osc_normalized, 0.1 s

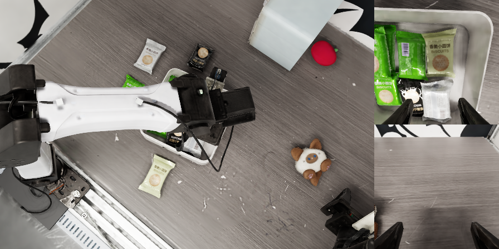R 378 -308 52, 87 -5 -49, -5 -100 2, 85. L 302 90 72, 19 5 -98, 26 -97 0, 57. Camera 145 5 763, 19 15 -97, 62 -79 0

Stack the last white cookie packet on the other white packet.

[0.000, 0.000, 0.000, 0.000, 0.000, 0.000, -1.00, -0.023, 0.000, 0.004, 0.005, 0.004, 0.001, -0.36]
